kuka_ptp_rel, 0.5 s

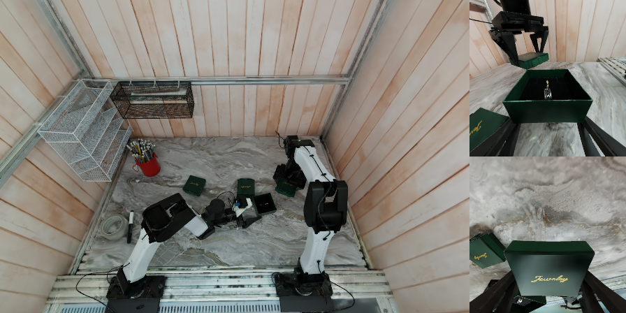R joints 2 111 94 -74 -1 28, 363 -290 111, -2 2 -100, -43 -90 -1, 84. L joints -51 131 52 72 23 7, 274 -147 67, 26 -96 -11, -96 -25 -9, 79. Camera -116 -65 913, 63 0 -78, -1 -100 -1

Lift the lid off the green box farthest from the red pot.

R: PTP_REL {A1 -0.05, A2 3.26, A3 -10.22, A4 13.61, A5 -0.18, A6 -0.07}
R: GRIP(80.9)
L: GRIP(74.6)
